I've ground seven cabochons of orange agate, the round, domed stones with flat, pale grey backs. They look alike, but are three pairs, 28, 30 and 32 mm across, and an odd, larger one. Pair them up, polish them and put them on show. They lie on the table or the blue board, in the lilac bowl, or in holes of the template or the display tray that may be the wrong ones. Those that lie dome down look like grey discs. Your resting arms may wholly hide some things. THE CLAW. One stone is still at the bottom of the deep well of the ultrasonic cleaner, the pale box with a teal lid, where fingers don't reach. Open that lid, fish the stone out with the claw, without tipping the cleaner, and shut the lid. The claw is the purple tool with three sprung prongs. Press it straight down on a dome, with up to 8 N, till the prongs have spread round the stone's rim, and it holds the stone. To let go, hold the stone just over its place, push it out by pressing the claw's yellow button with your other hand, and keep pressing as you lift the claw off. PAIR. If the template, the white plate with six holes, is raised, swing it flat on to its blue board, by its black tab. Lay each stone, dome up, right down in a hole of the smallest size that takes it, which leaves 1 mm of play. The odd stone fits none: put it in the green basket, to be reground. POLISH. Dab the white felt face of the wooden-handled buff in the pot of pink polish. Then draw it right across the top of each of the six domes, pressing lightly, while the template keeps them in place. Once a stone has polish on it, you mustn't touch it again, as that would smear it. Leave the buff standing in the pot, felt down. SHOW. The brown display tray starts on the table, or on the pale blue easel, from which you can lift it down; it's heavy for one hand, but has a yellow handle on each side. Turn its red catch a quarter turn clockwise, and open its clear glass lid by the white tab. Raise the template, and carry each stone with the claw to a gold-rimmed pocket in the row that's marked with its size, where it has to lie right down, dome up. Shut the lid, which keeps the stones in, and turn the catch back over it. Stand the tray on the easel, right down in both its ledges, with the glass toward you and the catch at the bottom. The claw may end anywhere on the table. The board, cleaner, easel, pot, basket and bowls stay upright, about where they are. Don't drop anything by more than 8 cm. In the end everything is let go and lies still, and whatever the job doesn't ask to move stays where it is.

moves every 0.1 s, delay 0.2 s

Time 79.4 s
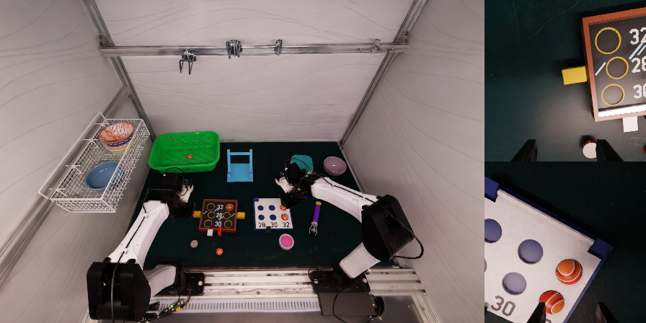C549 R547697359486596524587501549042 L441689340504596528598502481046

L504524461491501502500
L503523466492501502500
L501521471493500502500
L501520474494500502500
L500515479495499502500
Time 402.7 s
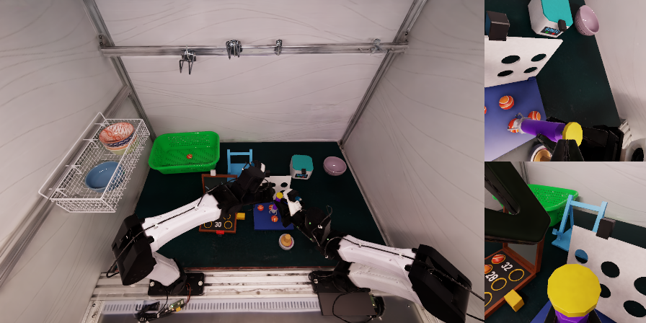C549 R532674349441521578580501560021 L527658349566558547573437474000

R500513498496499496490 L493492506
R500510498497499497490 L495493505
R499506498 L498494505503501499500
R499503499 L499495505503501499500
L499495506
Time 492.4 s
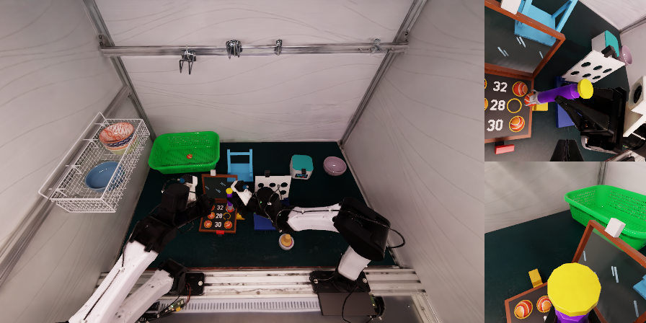C549 R483674352415525546548501588021 L472657338550557565578437496000

R489518497 L501511524501494500500
R493513498501501501490 L501512527501493500500
R497510500501502500490 L503512526501493500500
R499511499 L504507523502494499500
R500513498500501498490 L505505520502494499500
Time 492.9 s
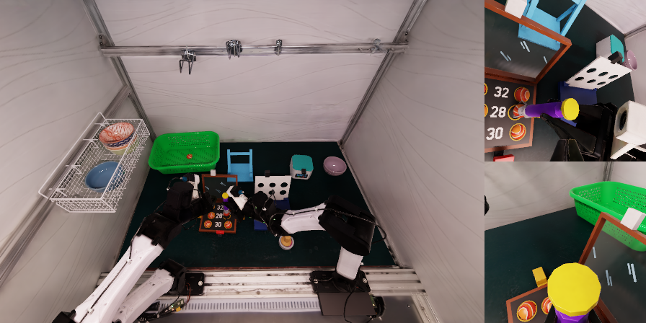C549 R479680350414524545547501588021 L473662345546559566578438501000

R500514498499501497490 L504502514502496499500
R501514499499501497490 L507502510502497499500
R501513499499501497490 L508503506
R501513499499501497490 L510504504
R501513499499501497490 L509505504
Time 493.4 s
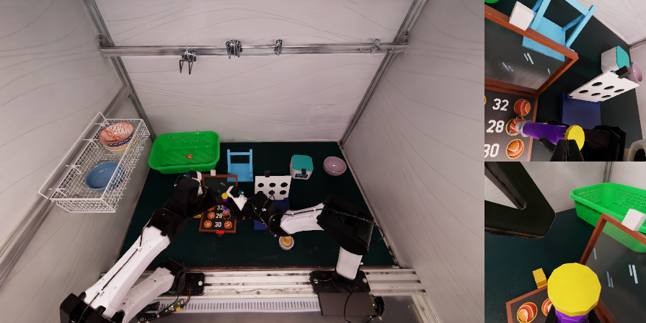C549 R479680350414523545547501588021 L474664350543557569578437504000

R501513499499501497490 L507504504
R501512499 L506505503
R501508499 L506505503
R501504499 L505504502
L503503501
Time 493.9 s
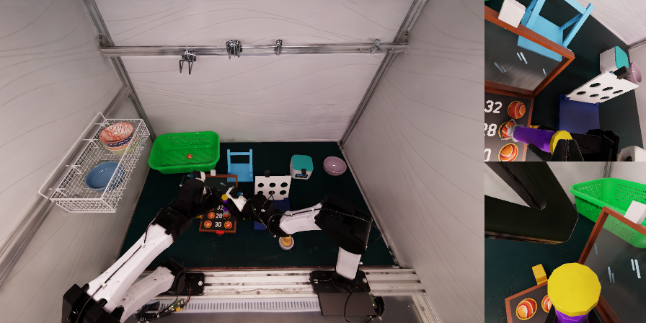C549 R479683350414525545547501588021 L477665351543557570577437503000

L502502501
L502503500
L502503500
L502503500
L501503500
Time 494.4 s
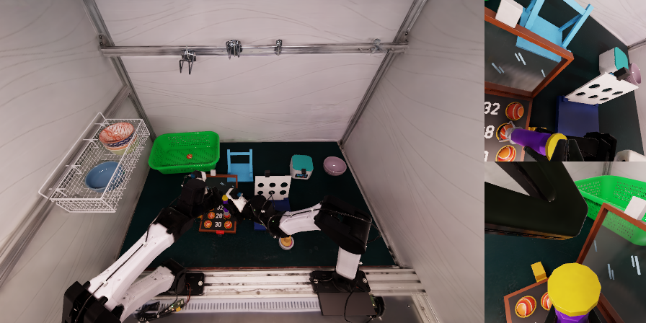C549 R479684350415526546548501588021 L478665351543556570577437504000

L501502500
hold
hold
hold
hold
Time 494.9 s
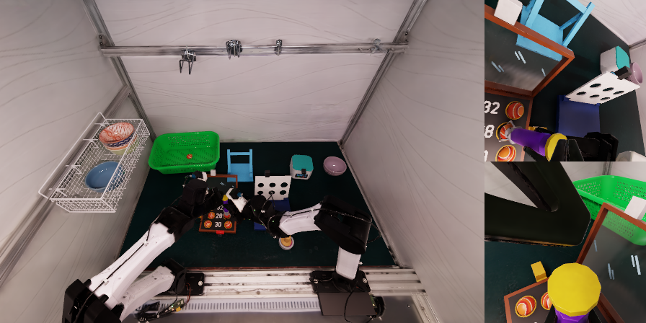C549 R479684350415526546548501588021 L478666351543557570578437504000

R500500500 L504503500
R499501500 L507506500
R499501500501500501490 L507507501501500499500
R499502501 L504505503
R499505501 L501505503
R500506501 L500505502
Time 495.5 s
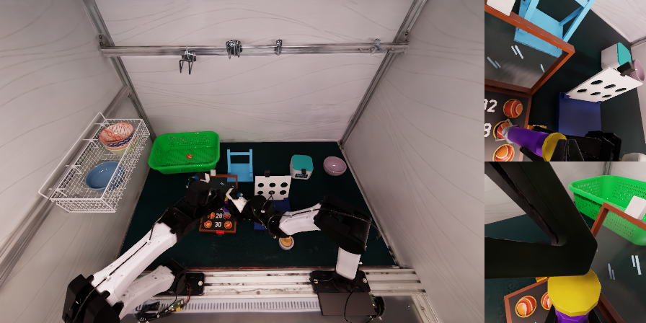C549 R479684350415526546547501588021 L480669351543558569578437504000

R500505501 L499506501500500500500
R500502501 L500505500
L500504501
L500507500
L499508500499500501500
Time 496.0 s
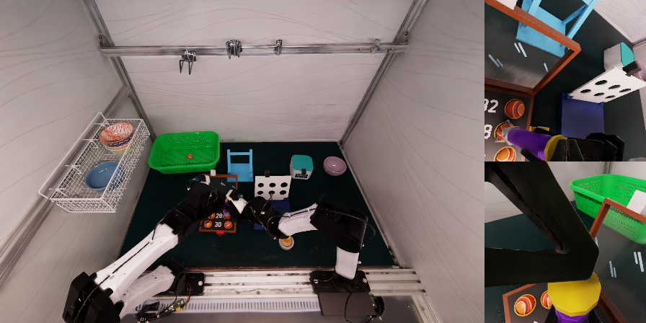C549 R479686350415525546547501588021 L480671351543557570578437504000

L500505500
L499504500
L499503499
L499503499
L499503499
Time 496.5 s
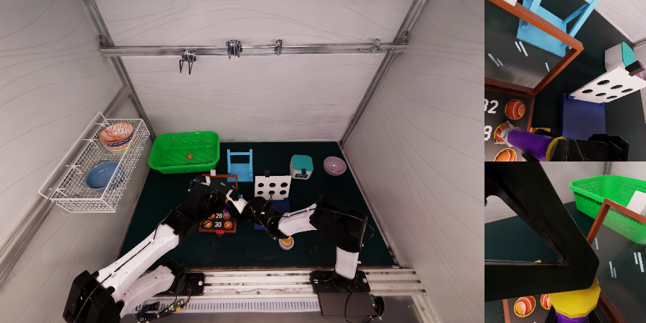C549 R479686350415525546547501588021 L480673351543557570578437504000

L499503499
L499503499
L499503499
L499503499
L499503499
L499503499
L499503499
L499503499
R500499500 L499502499
R500497500 L499502499
R500495500 L499502499
R500493500 L499502499
R500490500 L499502499
R500488501 L500502498
R500484500 L500497498
R499480500 L499492499
R499476500 L499487499
R499473501 L500483500
R499474501 L501484501
R498476501501500503490 L501485502503500498500
R498478502501500504490 L501487503504500498500
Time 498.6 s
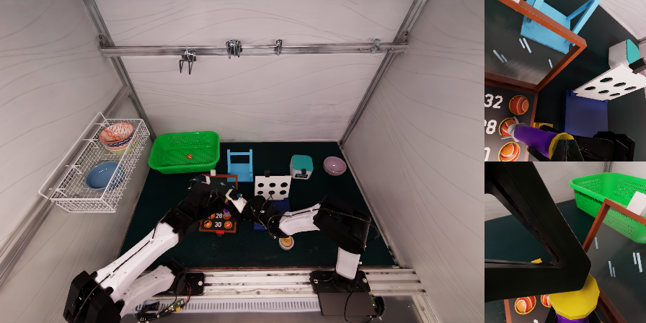C549 R479684349415527545547500588021 L480672350541561568579439507000

R498479501501501504490 L502487503505500497500
R498479501501500504490 L503485504505500497500
R498479501501500504490 L503485505505500497500
R498480501501500504490 L503485505505500497500
R497483502501500503490 L503485505505500497500
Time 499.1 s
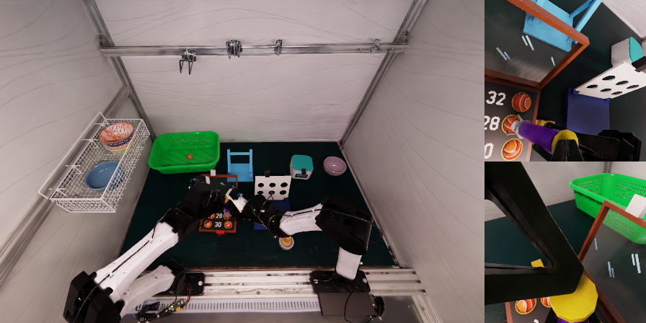C549 R480683349415528545547500588021 L479672350541562567580440507000

R497488501 L502488504505500497500
R498493501 L501493503503500498500
R499497500 L501497501
hold
hold
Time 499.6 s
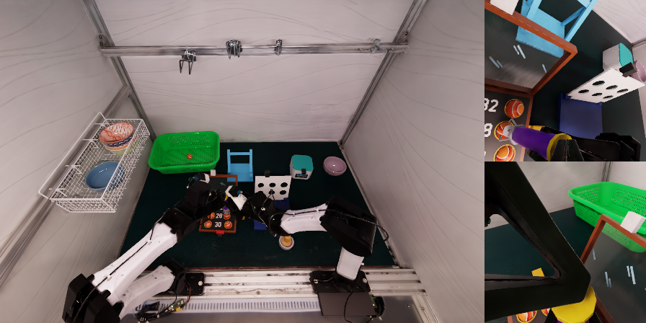C549 R479679350415525546548500588021 L480669351542558570578437505000

hold
R501502500 L497486501501500500500
R501504500499500499490 L495471501502500499500
R501504500 L496473500
R501504499 L483478495
R501504499 L471487488497500502500
R501504499 L466488486495501502500
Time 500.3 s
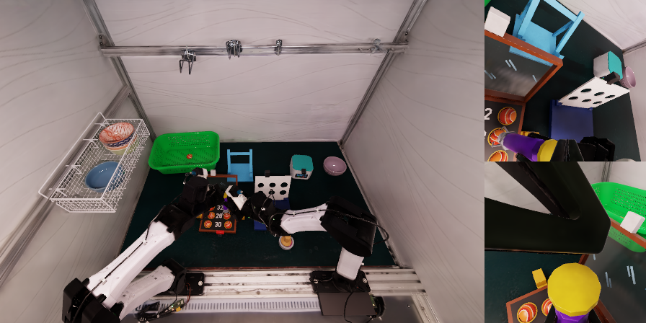C549 R479679350415525546548500588021 L479660352543554572577436502000

R503496495498499492490 L465492489496503502500
R504488490496497485490 L465502493496505502500
R504489491496497485490 L477510494495506502500
R505493486495495481490 L483510494496507501500
R508510480493493473490 L484508495497508500500
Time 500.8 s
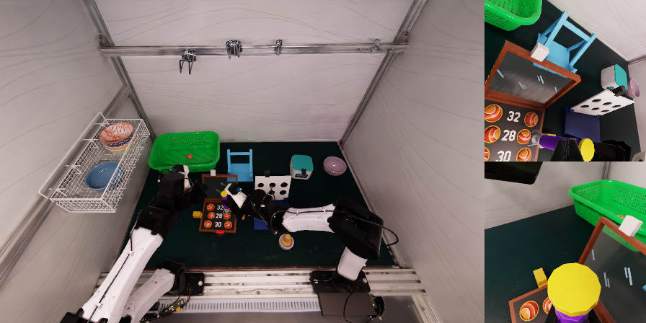C549 R479673350416528546548500588021 L462655352537555575578437508000

R511522473490492467490 L477507498498506499500
R513522470490491465490 L479507498498506499500
R517526467490491465490 L488505497498508499500
R520532466490491464490 L493504496499508499500
R523538465490492463490 L497501497499507498500
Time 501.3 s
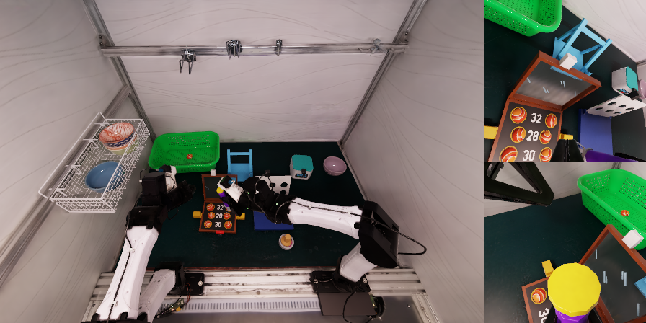C549 R479663345421547539541494591021 L451658353537557573578439509000

R524541465490492463490 L499499497500506498500
R524546466491492463490 L502499497500505498500
R524553467491493462490 L503498497499504498500
R526557467490493461490 L504499497499503498500
R527554467491493461490 L503499497499502498500
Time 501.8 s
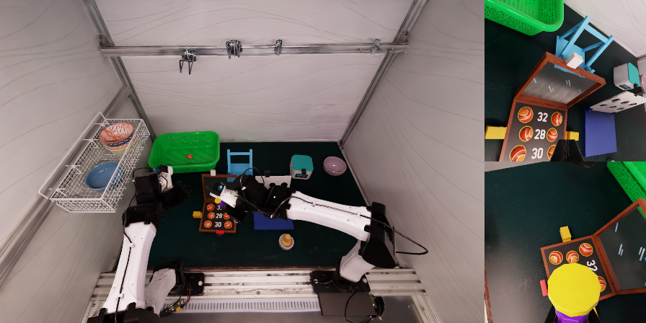C549 R481664334435571527530491595021 L448659353540557572579439505000

R528551468491492462490 L503499497499502498500
R529550468491492462490 L503499497499502498500
R530552469491492462490 L502499498
R532553469492492462490 L501499499
R533555470492492462490
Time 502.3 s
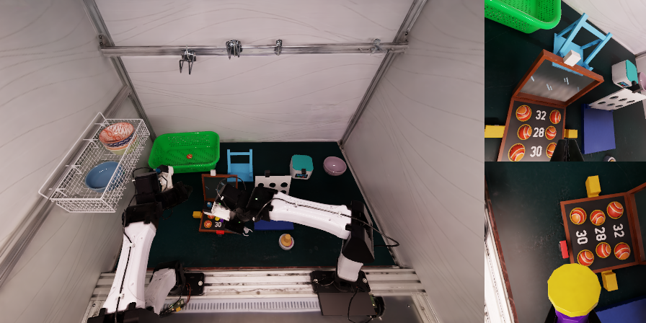C549 R484675322464592515518491598021 L449659352542557571578438504000

R534554472492492462490
R533555474492492463490
R533553477492492464490
R532543482493493469490
R530537485494494473490
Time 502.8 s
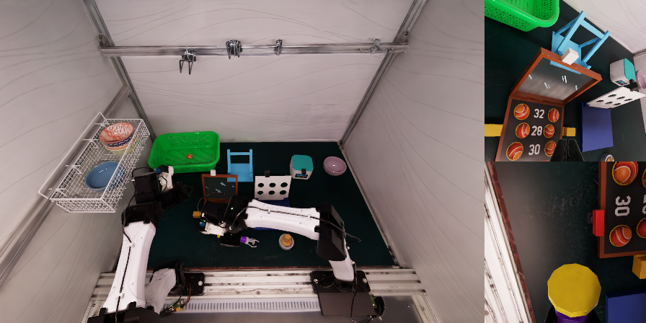C549 R486689315490599507509494599021 L449659352543557570578437504000

R529532487495494475490
R527531487495494477490
R527529487496494478490
R528527488496495480490
R526524490496496481490
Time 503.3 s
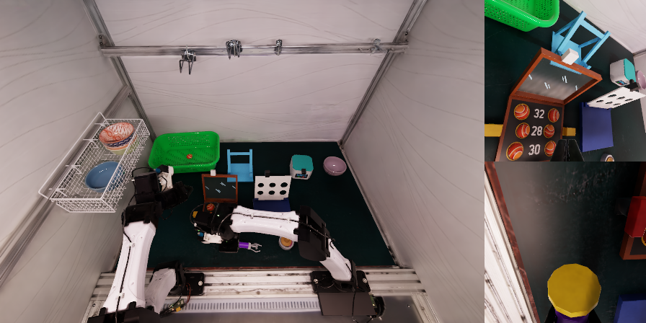C549 R488699311508600502504497600021 L449659352543557570578437504000

R525523491496496482490
R525524492496496482490
R526523491496496483490
R525522491497496484490
R525522491497496484490
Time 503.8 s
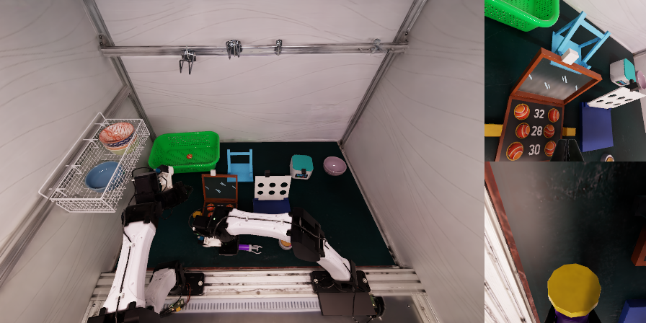C549 R489702311512599502503498600021 L449659352543557570578437504000

R525521491497496484490
R525521492497496484490
R525520493497497485490
R525519493497497485490
R525518493497497485490
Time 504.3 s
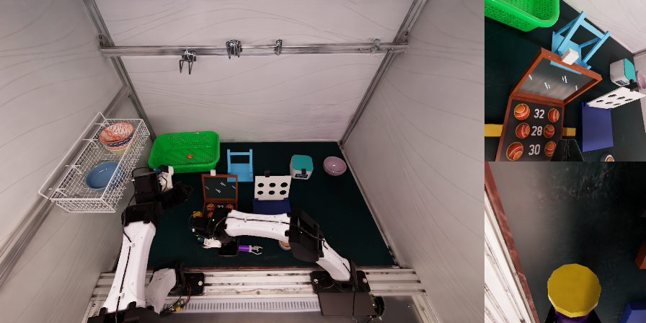C549 R489703310513599502502498600021 L449659352543557570578437504000

R525518493497497485490
R524516493497497486490
R521510493498498489490
R514503496498499493490
R508498498499499496490
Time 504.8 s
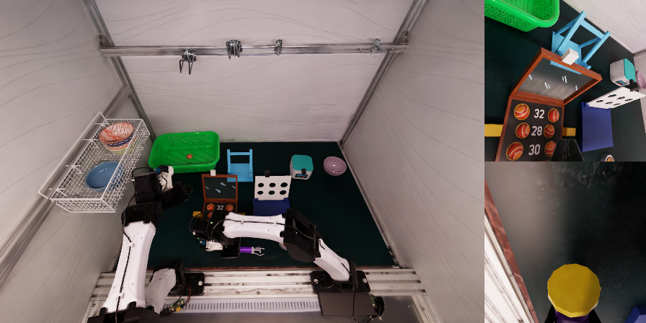C549 R492707309521598500500500600021 L449659352543557570578437504000

R503498500
hold
R498499501
R497499501
R497499501
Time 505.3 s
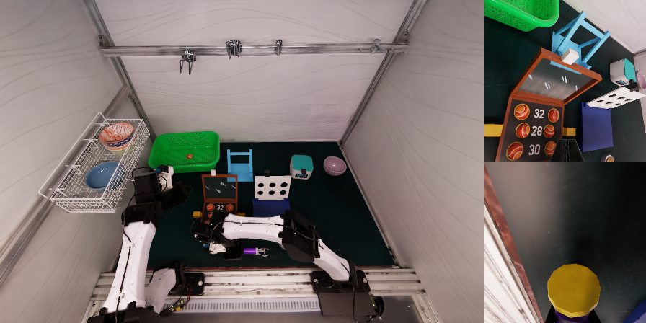C549 R496708308527596499499501600021 L449659352543557570578437504000

R497499501
R498499501
R498500501
hold
hold
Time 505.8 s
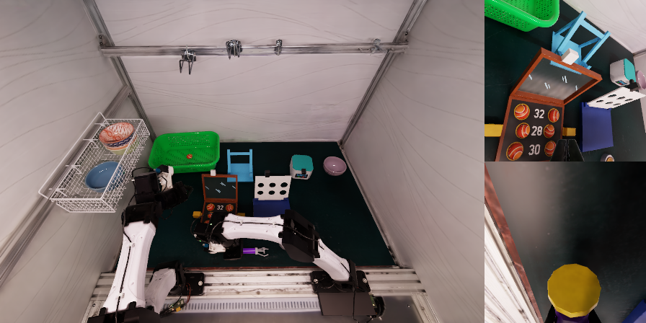C549 R495708308526596499499501600021 L449659352542557570578437504000

hold
R499506500
R499512501
R499515501
R500517500
R501515500
R501512500
R501510500
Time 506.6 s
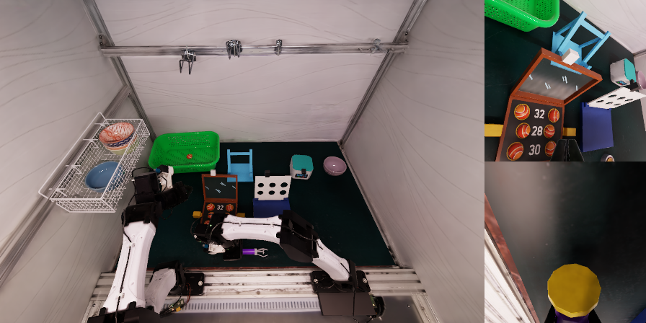C549 R495711308526596499499501600021 L449659352542557570578438504000

R501510500
R501511500
R501511500
R502509500500501500522
R503507500500501500522
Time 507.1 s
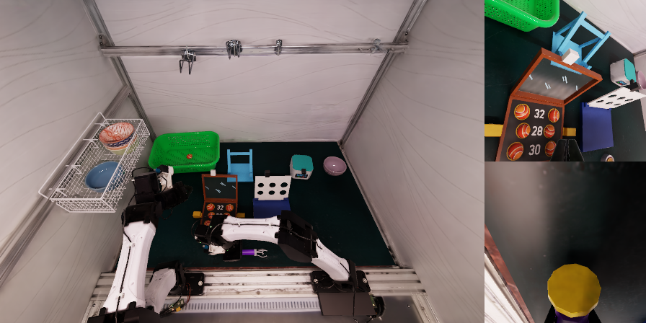C549 R494713309526597500499501600021 L449659352542557570578438504000

R502505500500501500519
R501504500
R501504500
R501504500
R501491500
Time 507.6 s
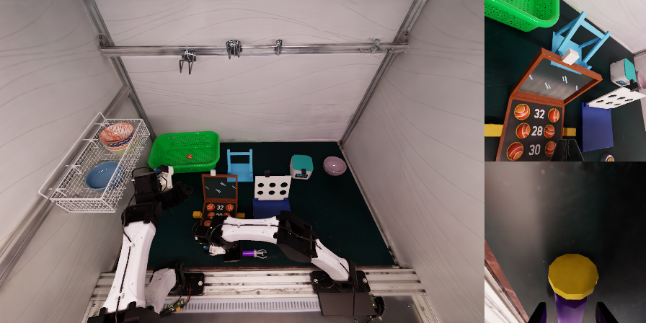C549 R495714308526597499499501600041 L449659352542557570578438504000

R501477500
R503467507503506503500
R505459514505512507500
R508458521508518510500
R511459527509522512500
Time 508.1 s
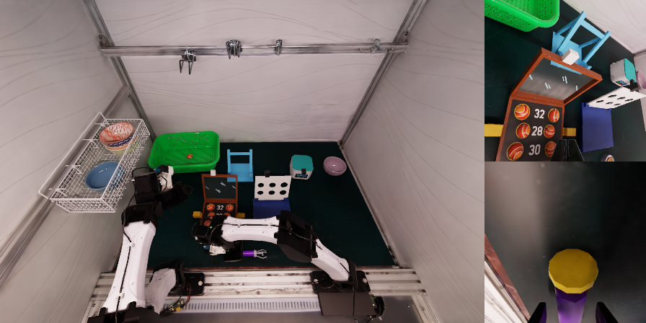C549 R495712309526597500501500600041 L449659352542557570578438504000

R511465531511524513500
R509470532511524514500
R508470535512524514500
R506467538512524515500
R507465541513524516500
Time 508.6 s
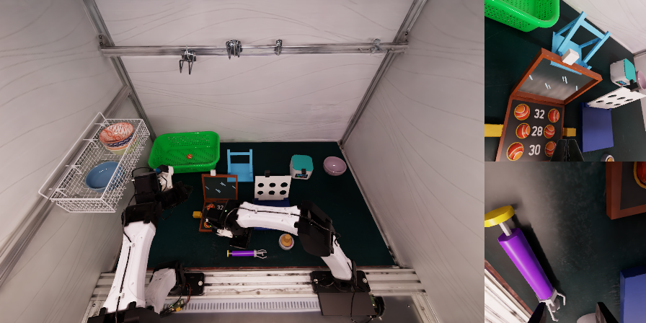C549 R501702319517599504527492596041 L449659352542557570578438504000

R508464542513524516500
R510463543513524516500
R510462544513524516500
R512462545513524515500
R513461545514524515500
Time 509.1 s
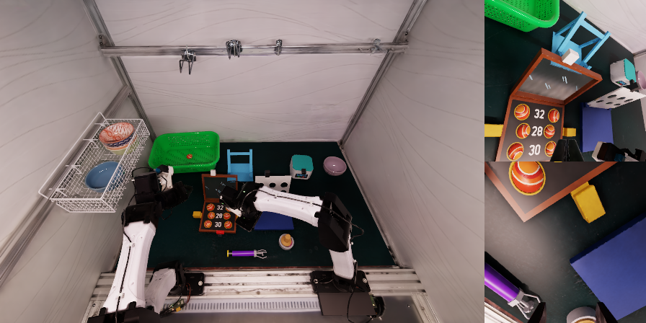C549 R507692335505599513555487582041 L449659352542557570578438504000

R513461545514524515500
R512459545514524515500
R512459544514524515500
R510457545515524516500
R509455544516524517500
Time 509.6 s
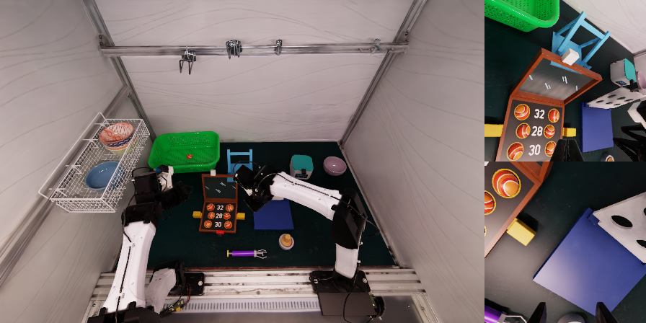C549 R514683351499597524579486560041 L449659352542557570578438504000

R508452543517524517500
R507453541517524517500
R507454539518525517500
R507458535517524517500
R505461531516521516500
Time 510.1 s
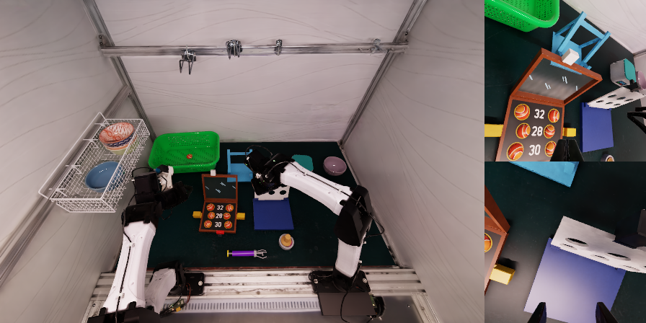C549 R520675365496593536594491533041 L449659352542557570578438504000

R503463527515518514500
R500466520513513512500
R500470518512510510500
R500473517511507509500
R501475518511507508500
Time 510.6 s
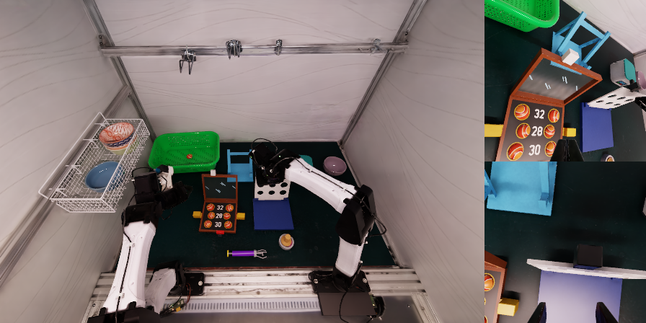C549 R523672373497589545599498512041 L449659352542557570578438504000

R502477518510506508500
R501478515510505507500
R501481514509504506500
R501484512508503506500
R501484510507503505500
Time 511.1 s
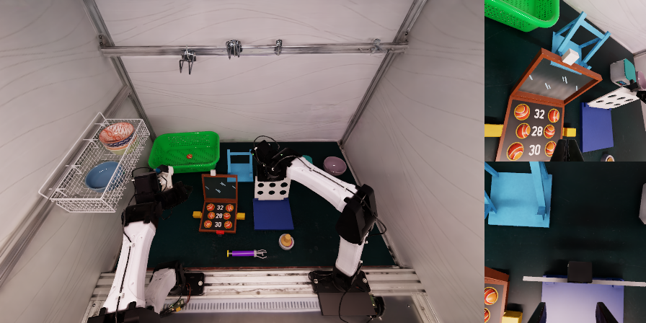C549 R524670377496587549600501506041 L449659352542557570578438504000

R501483508507502505500
R499481507507502505500
R499482506507501505500
R499482506507501504500
R499482506506501504500
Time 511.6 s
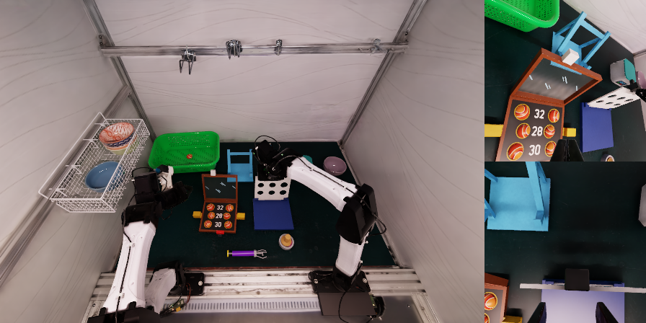C549 R525671378496587550600502505041 L449658352542557570578438504000

R499482505506501504500
R500486504505501503500
R499491503503501502500
R500497502
hold
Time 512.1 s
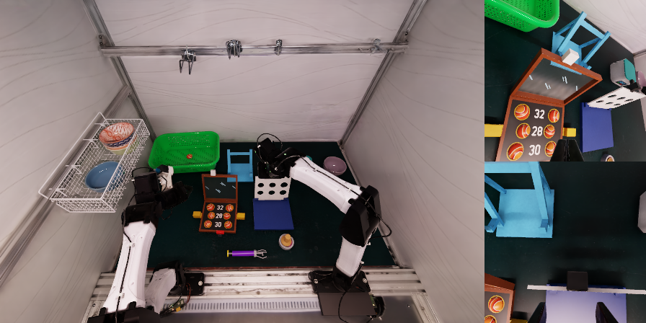C549 R524666379493583555600505505041 L449658352542557570578438504000

R500502501
hold
R499502500
R499502501
hold
R499502500
R500503500
R500504499
R500504499
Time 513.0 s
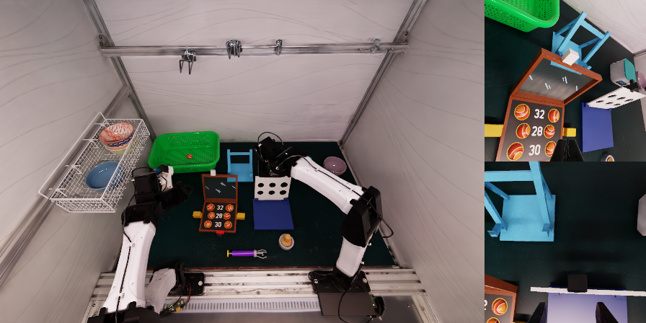C549 R524665379493583555600506504041 L449658352542557570578438504000

R501510504497501498500
R502515507496502497500
R502517509496502496500
R503514506496502497500
R502510504498501498500
